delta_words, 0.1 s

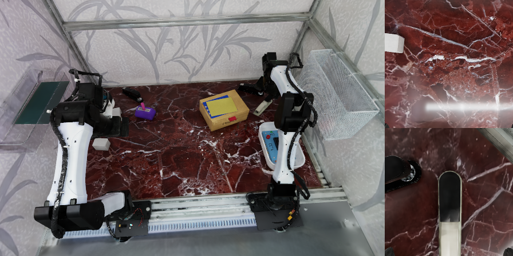R 383 753 739, 29 90 31, 73 0 -68, 85. L -297 604 405, -3 92 38, 100 1 5, 93. Camera 872, -1 82 57, 100 2 0

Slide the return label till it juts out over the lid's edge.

R left 28 up 2 near 3 tipnear 1 ccw 12 close 18 L right 30 down 4 away 37 tipaway 5 tipright 10 close 7
